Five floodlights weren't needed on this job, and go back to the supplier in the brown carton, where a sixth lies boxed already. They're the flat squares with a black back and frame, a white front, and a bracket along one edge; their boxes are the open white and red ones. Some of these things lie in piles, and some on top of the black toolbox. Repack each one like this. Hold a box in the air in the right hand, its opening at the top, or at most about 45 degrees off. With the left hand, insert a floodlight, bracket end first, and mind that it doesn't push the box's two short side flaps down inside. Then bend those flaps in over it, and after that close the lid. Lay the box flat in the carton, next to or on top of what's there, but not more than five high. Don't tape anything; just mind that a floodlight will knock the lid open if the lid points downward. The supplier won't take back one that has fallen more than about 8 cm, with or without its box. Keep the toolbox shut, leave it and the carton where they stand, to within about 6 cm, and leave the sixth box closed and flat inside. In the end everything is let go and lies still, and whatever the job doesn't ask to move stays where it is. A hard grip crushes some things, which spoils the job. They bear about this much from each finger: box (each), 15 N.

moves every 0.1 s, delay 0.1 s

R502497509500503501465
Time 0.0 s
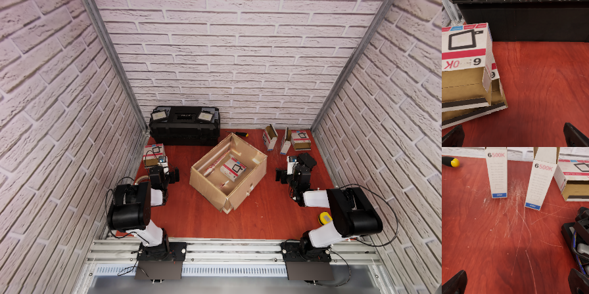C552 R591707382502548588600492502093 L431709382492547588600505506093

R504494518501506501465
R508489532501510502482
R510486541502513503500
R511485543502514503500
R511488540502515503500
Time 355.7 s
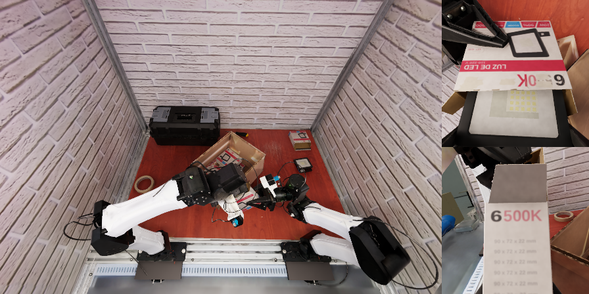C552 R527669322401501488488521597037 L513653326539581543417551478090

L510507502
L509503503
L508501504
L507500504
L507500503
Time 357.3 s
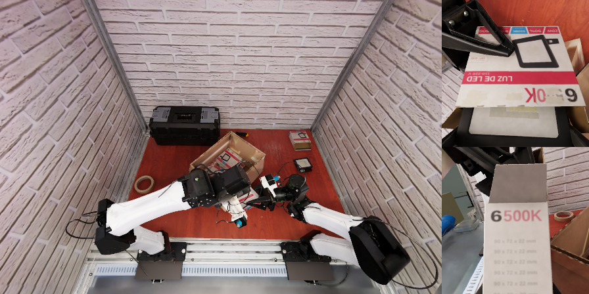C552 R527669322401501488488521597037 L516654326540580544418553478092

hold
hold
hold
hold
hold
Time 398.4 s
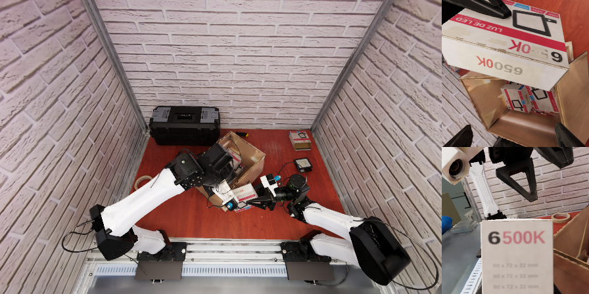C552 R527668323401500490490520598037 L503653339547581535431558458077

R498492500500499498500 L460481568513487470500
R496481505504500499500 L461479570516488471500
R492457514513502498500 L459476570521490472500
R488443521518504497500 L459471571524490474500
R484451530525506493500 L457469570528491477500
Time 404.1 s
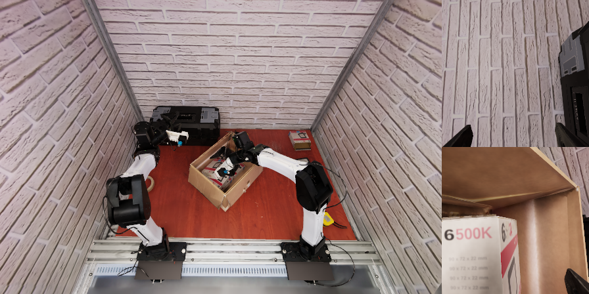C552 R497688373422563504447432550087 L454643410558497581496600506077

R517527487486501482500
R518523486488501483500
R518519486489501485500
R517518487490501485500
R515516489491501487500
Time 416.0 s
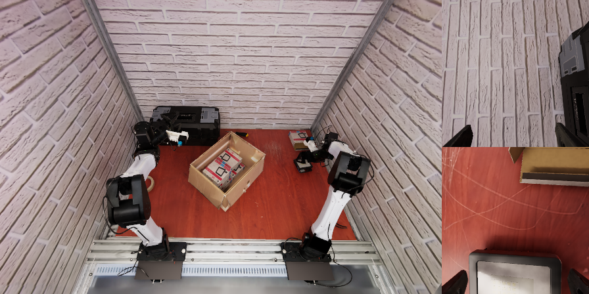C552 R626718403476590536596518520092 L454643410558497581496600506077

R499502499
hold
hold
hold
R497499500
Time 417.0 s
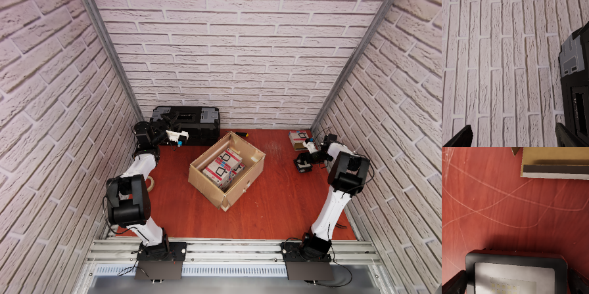C552 R625720403476590536596518520092 L454643410558497581496600506077

R495496499
R496496498
R496496498
R496496498
R496496498
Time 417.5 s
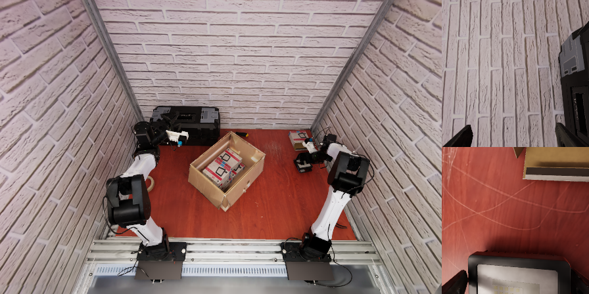C552 R624720403476590536596518520092 L454643410558497581496600506077

R497496499
R500494500
R502493500
R502493500
R502493501
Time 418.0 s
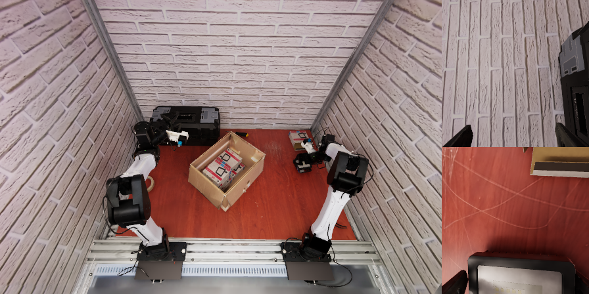C552 R623721402476591535596518520092 L454643410558497581496600506077

R502494502
R501496502
R501497503
R500497503
R501497503
R501497503
R500498503
R500498502
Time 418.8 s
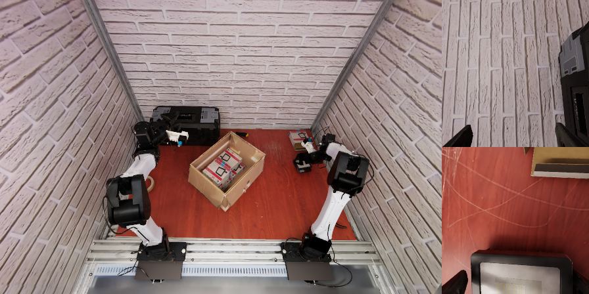C552 R623719402476591535596518520092 L454643410558497581496600506077

R500499502
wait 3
R499502500501500497500
R499504500502500495500
R500507499502501492500
R500511498501501490500
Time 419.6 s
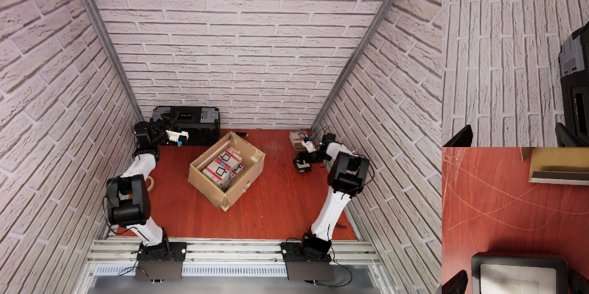C552 R623718403478590538597515521092 L454643410558497581496600506077

R501514498501501488500
R503516499501501487500
R504515498501501488500
R505512499500501491500
R505509498500501494500
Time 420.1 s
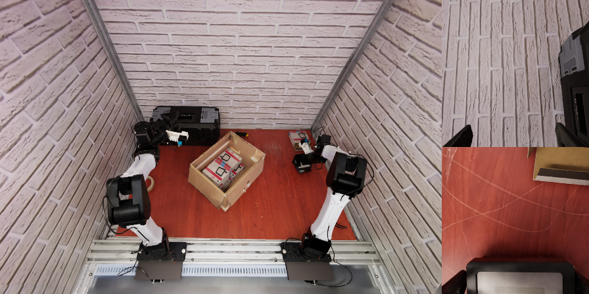C552 R622721403488591540598504522092 L454643410558497581496600506077

R505507498499501495500
R504507497499501496500
R504507496499501497500
R503507496499501497500
R503506496499501497500
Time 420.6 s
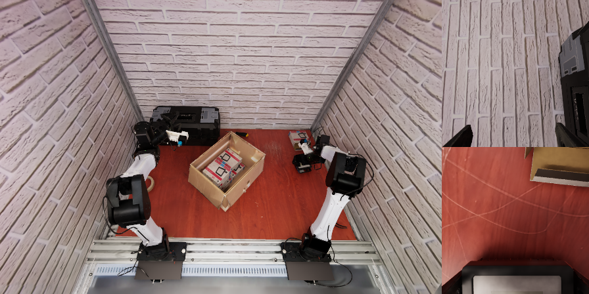C552 R623722403490591540598501521092 L454643410558497581496600506077

R502504498
hold
hold
R500500500500500500460
R500500500500500500460
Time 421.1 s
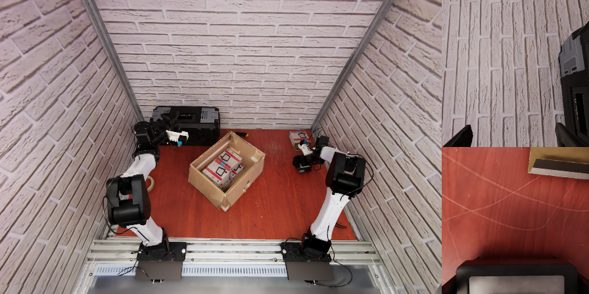C552 R623723402492592540598499521090 L454643410558497581496600506077

R500500499500500501460
R500500500500500501460
R500500500500500501460
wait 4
R498495500
R498490500
R490480488499493500490
R482471476498487499490
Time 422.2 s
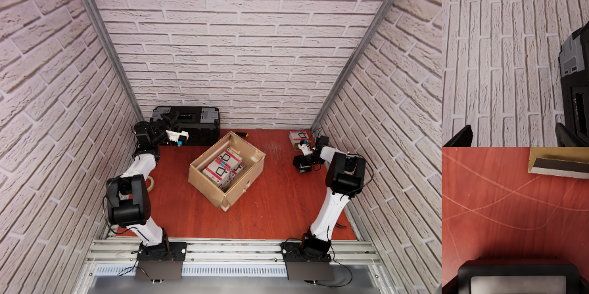C552 R623723401492592538598500521090 L454643410558497581496600506077

R469468457498476498490
R457473444497467499490
R448482435496461500490
R446488432496459501490
R446492431497458501490
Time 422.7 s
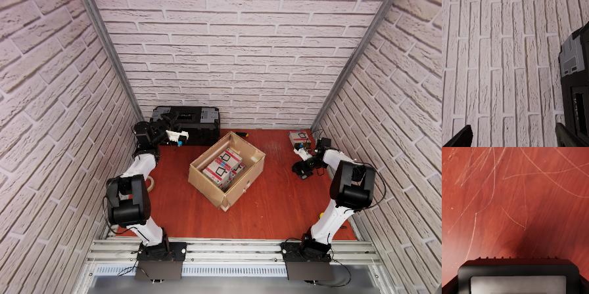C552 R608712378481593530583498556090 L454643410558497581496600506077

R447492431498458502490
R447494431499458503490
R447496430499458504490
R447501428498458504490
R448504428498458504490
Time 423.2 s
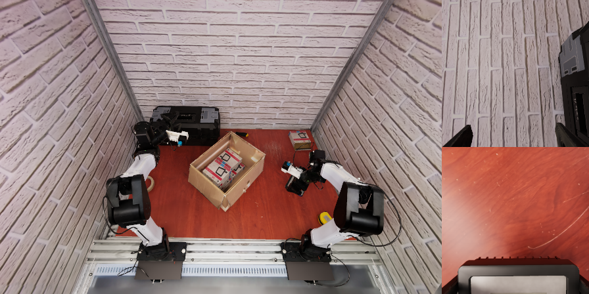C552 R591709355470593520549497587090 L454643410558497581496600506077

R448507427497459505490
R450508426497460505490
R451509427496461505490
R452510427496462506490
R463516441495470505490
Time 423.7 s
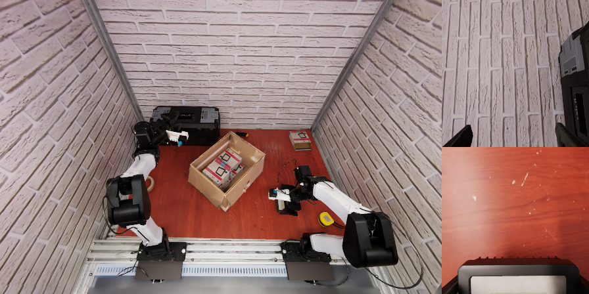C552 R572712329462593503498496600090 L454643410558497581496600506077

R474521454494479504490
R486521475495489503490
R492518489497495503490
R494511496498498503490
R495506497497498503490
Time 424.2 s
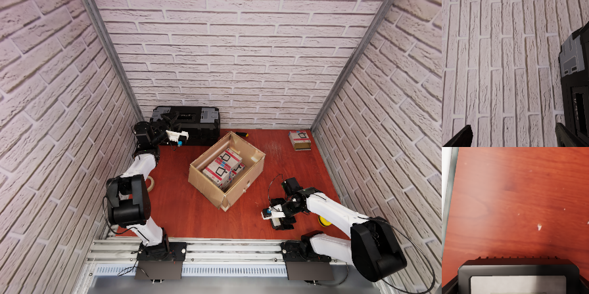C552 R566719319461592495481497598090 L454643410558497581496600506077

R496503495496499502490
R497502493495499502490
R497502492495499502490
R497502492495498502490
R498502492495499501490
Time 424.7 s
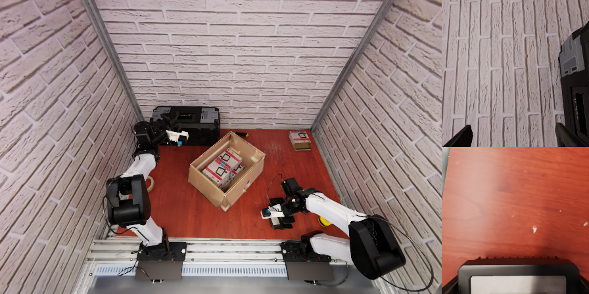C552 R566719319460592495481497598090 L454643410558497581496600506077

R499501494497499501490
R499500495
R500500496
R501500497
R501500498
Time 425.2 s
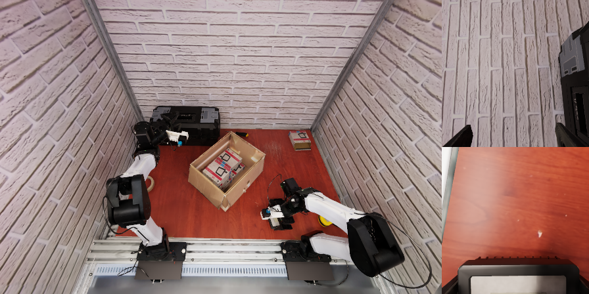C552 R565720318459591492480499598090 L454643410558497581496600506077

hold
hold
R501503500
R500505500
R500507501
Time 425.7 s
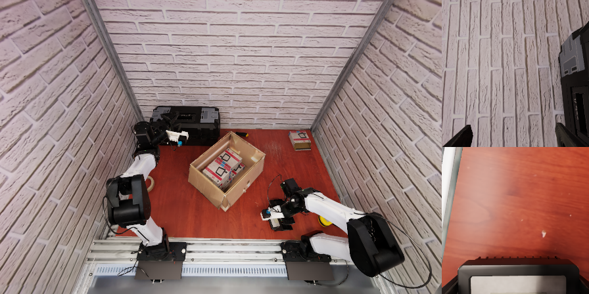C552 R565720317459591491480501598090 L454643410558497581496600506077

R499508504
R499509505
R499509506
R499509506
R500500500500500500490
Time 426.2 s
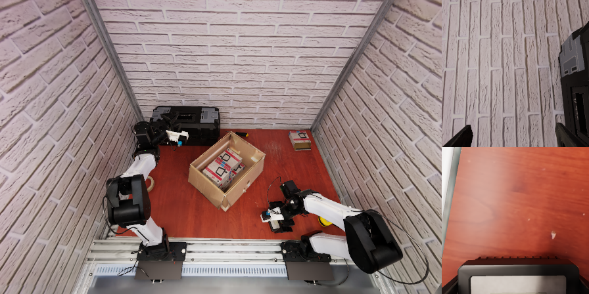C552 R566723316460591490480502598090 L454643410558497581496600506077

R500500500
hold
hold
R500500501500500500514
hold
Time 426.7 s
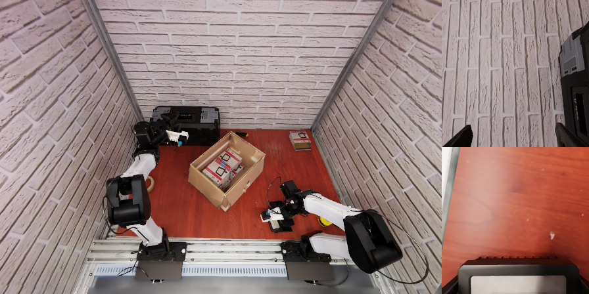C552 R565723316459591490480501598090 L454643410558497581496600506077

hold
hold
hold
hold
hold
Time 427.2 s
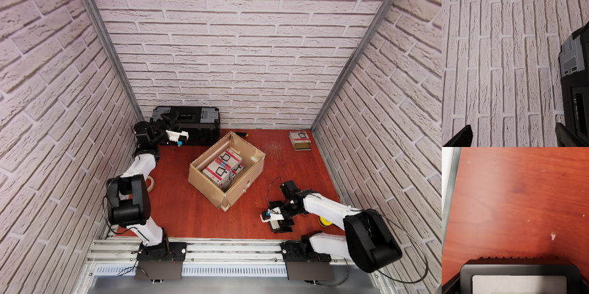C552 R565723316459591490480502598092 L454643410558497581496600506077

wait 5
R500493501
R500487501
R500482501
R501480499
R502478498
R502475497
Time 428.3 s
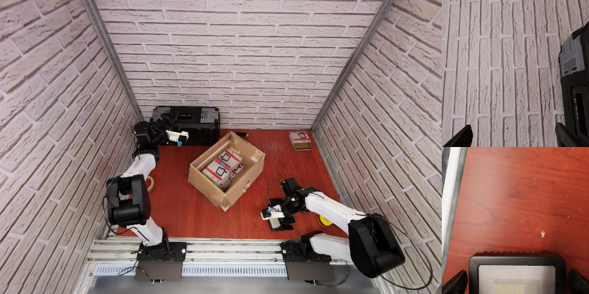C552 R565717318459591491480500598092 L454643410558497581496600506077

R502474496
R502473494
R509483504502502498460
R516492514505503498460
R529499537513506497462
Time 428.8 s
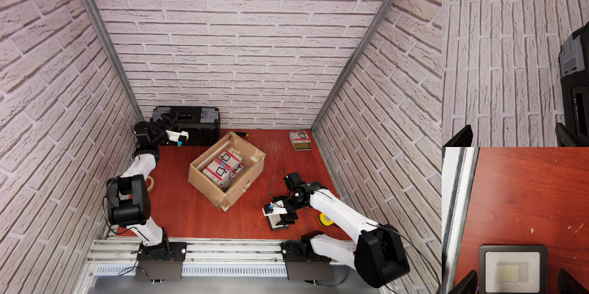C552 R566708320458591494481498598053 L454643410558497581496600506077

R538501556520508495482
R544502571526508493490
R545501579530508492500
R547500582532508491500
R547498585532509490500
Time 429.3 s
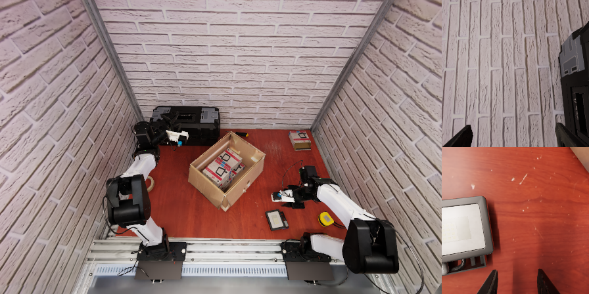C552 R581709341463590520496476597035 L454643410558497581496600506077

R548496588533511488500
R549494591533512488500
R552491592534514487500
R554489593534516487500
R555486593535518486500
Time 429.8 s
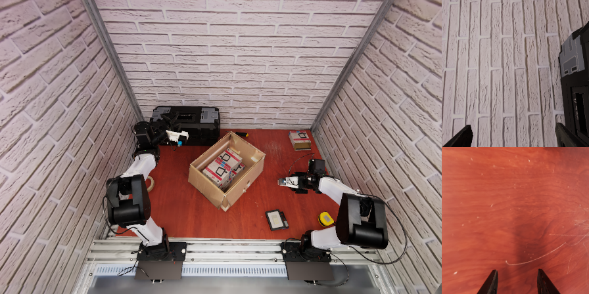C552 R597713369477583551504448585035 L454643410558497581496600506077

R556483594535520486500
R558479593536522486500
R559476593536523487500
R561473591537524487500
R561471589537525487500
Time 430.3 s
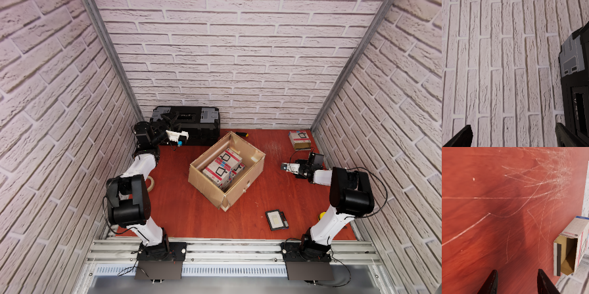C552 R614717400500565576510424564035 L454643410558497581496600506077

R558471582534524487500
R554470575532522488500
R544473559525517492500
R534478546519513495500
R525483530514510497500
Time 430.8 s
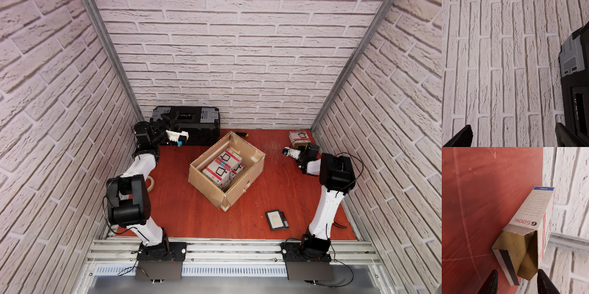C552 R629716427521542588509409541035 L454643410558497581496600506077

R521487523510508498500
R516491512508507499500
R514491506507506499500
R512492502506506500500
R512492502506506500500
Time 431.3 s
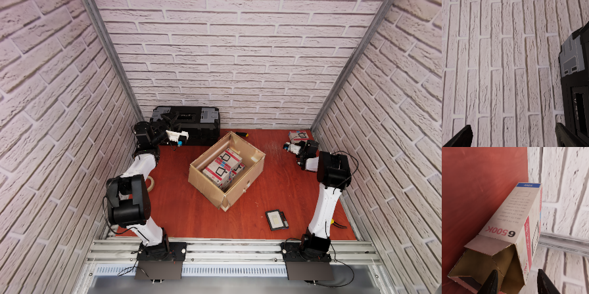C552 R631715433523538590509407537035 L454643410558497581496600506077

R512492502506505500500
R511492502506505500500
R510492502506505500500
R507491502505503499500
R503492502504502499500
R501495502
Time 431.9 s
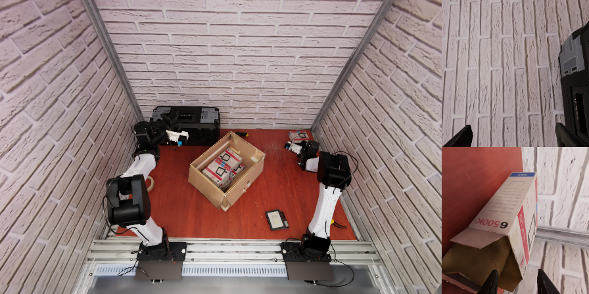C552 R634713433527534590510406532035 L454643410558497581496600506078

R500498501
hold
R499502500
R498502500
R499502500
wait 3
R501503501
R503506503
R505508503
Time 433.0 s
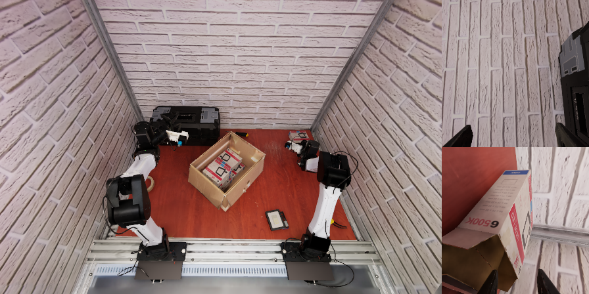C552 R634713434528533590510405531035 L454643410558497581496600506078

R507509503500500498500
R508506506
R508501511
R507497515
R506498515
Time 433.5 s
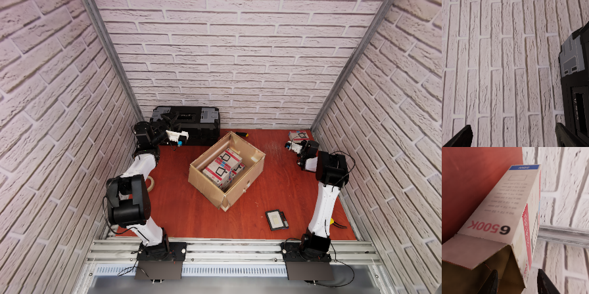C552 R637714438529530591509405529035 L454643410558497581496600506078

R506502514
R506507512496499500500
R504510506496499500500
R502510501496499500500
R501509498496499500500
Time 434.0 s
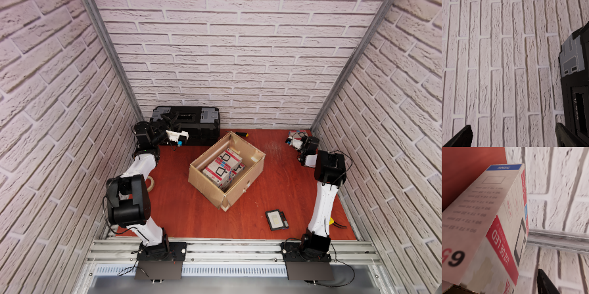C552 R638714443529529591509404528035 L454643410558497581496600506078

R500508498496499500500
R501506498497499500500
R501505498497499500500
R500504498
R500503499498499500477
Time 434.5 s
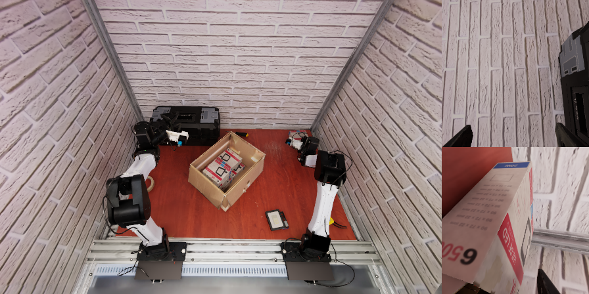C552 R639715442529532590509405530035 L454643410558497581496600506078

R499501500499499500477
R499500500500499500488
hold
R500498501
R500498501
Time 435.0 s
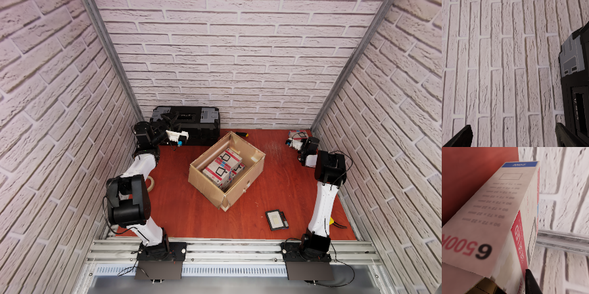C552 R638716442528533590509406532013 L454643410558497581496600506078

R500495502503500498500
R500491504505500495500
R499488505507499493500
R499486506508499492500
R499485507509500491500
R499483507510500491500
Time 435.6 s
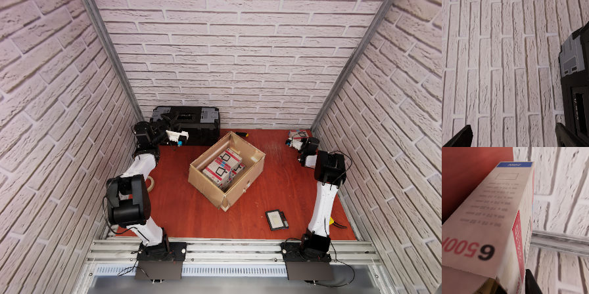C552 R639714443529527592503404528013 L454643410558497581496600506078

R498485506508500493493
R499488504506501495493
R498489503505501497500
R498495502502501498500
R498498501
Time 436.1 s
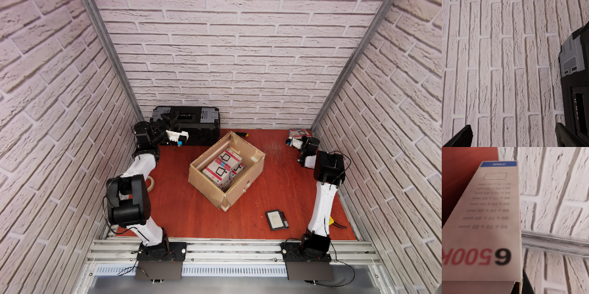C552 R639711445529520594498402522003 L454643410558497581496600506078

R498498501
R499498500
hold
hold
hold
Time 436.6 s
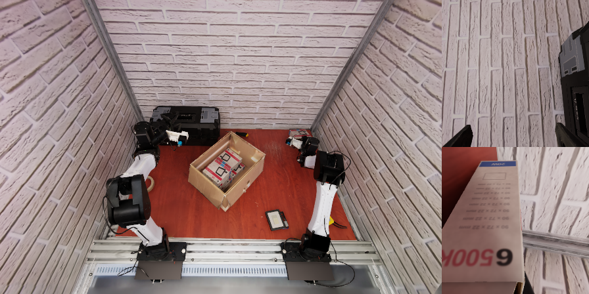C552 R639710445530520593497402521002 L454643410558497581496600506078

hold
hold
hold
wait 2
R500496500 L509500494501503500492
R500490500 L519500489502507500492
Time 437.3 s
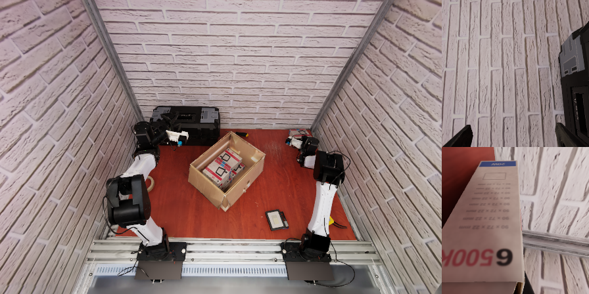C552 R639710445530519593497402521002 L454643410558497581496600507075

R489475499503498508500 L538500477505514500495
R477460499506496515500 L555498466507519501500
R460447498509493525500 L567495458509524501500
R447433498513491533500 L568491456511525501500
R440430496515489539500 L566491456512525500500
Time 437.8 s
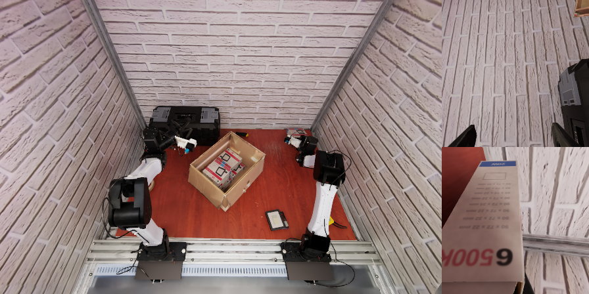C552 R630704444524519595513402517002 L473644400574493567498599513071

R439437492513488542500 L564494456511524500500
R442446487510487544500 L564495456511524500500
R443451483507487545500 L563495456511524500500
R443452480505486545500 L562495457511524499500
R443450477504486545500 L561500459509523499500
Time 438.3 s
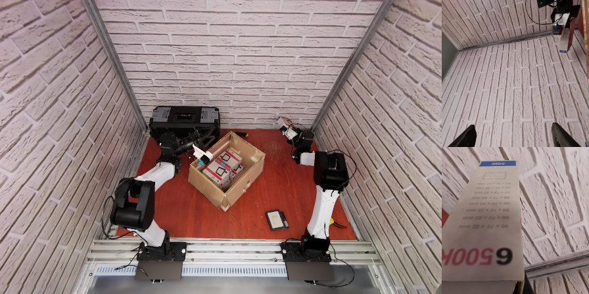C552 R607686441504513599556418509002 L499640383592485537504596527071

R443450474503485546500 L552505467506520500500
R444451471501485546500 L543507474505516500500
R446454468498484546500 L524504486503509500500
R447455466496484545500 L512500495503504500500
R448458462494483544500 L504499500
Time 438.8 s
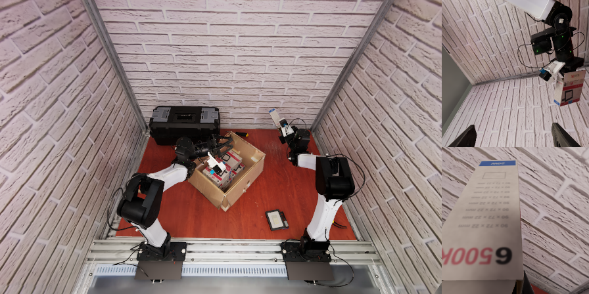C552 R585672432482507598588457519002 L514642373597484518510595531071

R449460460492483544500 L503499501
R451464457490482543500 L503500502
R453465456488482542500 L503500502
R456468453486482541500 L503501502
R457469451485481541500 L502502501
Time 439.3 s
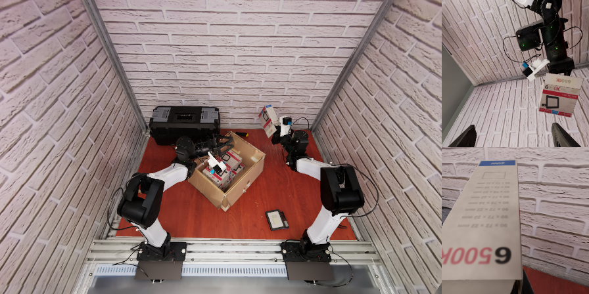C552 R566660417461501592592506538002 L515641373597483517511594533071

R459472449483480540500 L502503500
R460473448481480539500
R463475446479480537500
R465476444478479536500
R468479443476479535500
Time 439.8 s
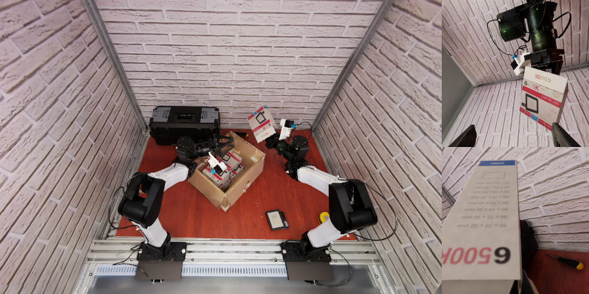C552 R550651399442496581568553551002 L515642373597483517510594532071

R469483443475479533500
R471486442473478532500
R473488441472477530500
R479490448474480525500
R484492455477483521500
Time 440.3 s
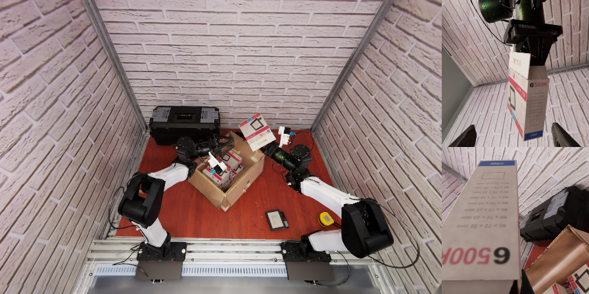C552 R539645378426492567528586542002 L515642373597483517510594532071

R491495470484488513500
R496498482489493508500
R498499490494496504500
R499500491496497502500
R499500491498497500500
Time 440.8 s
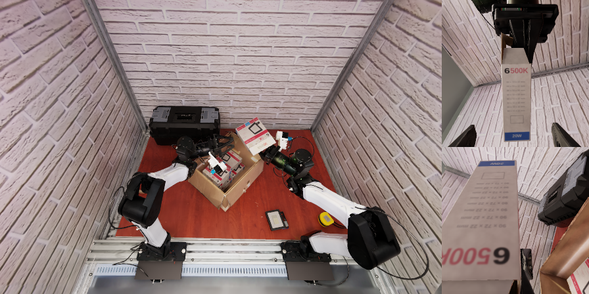C552 R537644373422491562514594532002 L515642373597483517510594533071

R500499492
R500498493
R500498495
R501500498
R501502500
